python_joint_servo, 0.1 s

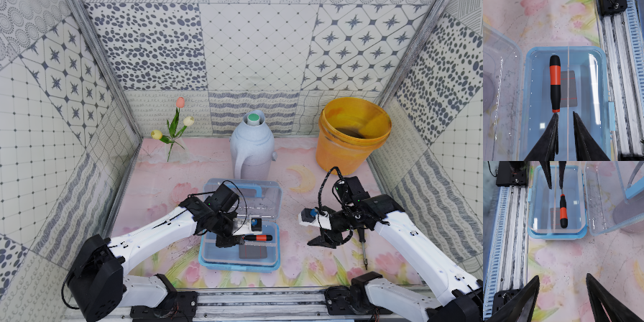R joints 15 60 49 -62 -34 -65, 169 -154 157, 4 61 -79, 100 -5 1, 60. L joints -45 74 50 -43 20 46, 167 64 120, 0 -51 -86, -100 7 -4, 18. Camera -133 69 885, 63 -1 -77, -1 -100 0
right.servo_j([0.270, 1.054, 0.858, -1.087, -0.596, -1.141])
right.gripper.move(0.060)
left.servo_j([-0.780, 1.285, 0.879, -0.749, 0.347, 0.811])
left.gripper.move(0.018)

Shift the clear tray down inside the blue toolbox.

left.servo_j([-0.770, 1.314, 0.833, -0.714, 0.362, 0.833])
